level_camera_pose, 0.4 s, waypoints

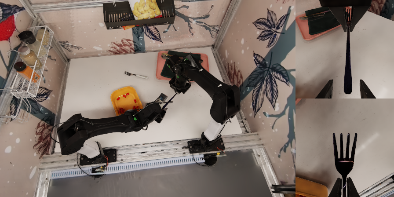R 153 799 471, 0 100 1, 74 1 -67, 7. L 63 799 375, 54 56 63, 76 1 -65, 37. Camera 945, -2 88 48, 100 2 0
R538700368500600501574501433007 L516700344554556563576501435037

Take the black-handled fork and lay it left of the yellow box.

R538700368500600501574501433000 L522702349558553562573499432037
